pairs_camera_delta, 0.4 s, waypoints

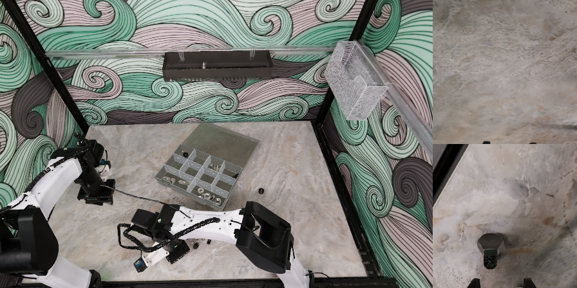R -139 341 798, -9 62 78, -60 -66 45, 34. L -373 197 843, 1 66 75, 100 -6 3, 31. Camera 881, -2 -65 -76

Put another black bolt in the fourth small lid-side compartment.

R: position x=+13 y=+27 z=+31 rotation rx=-1.8 ry=+3.1 rz=-6.2 grip=+1 | L: position x=+0 y=+0 z=+0 rotation rx=-0.1 ry=-0.1 rz=-0.1 grip=-1
